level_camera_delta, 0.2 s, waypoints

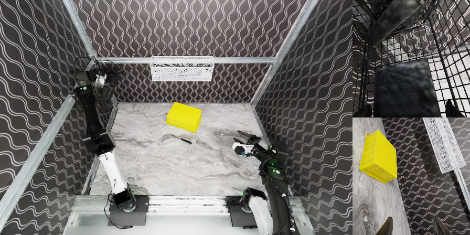R 311 641 391, -55 15 82, 28 -89 35, 44. L -450 602 694, -9 63 77, 96 25 -9, 79. Camera 902, 0 78 62, 100 0 0

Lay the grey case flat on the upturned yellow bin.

R500500500500499500501 L495501496499488489501
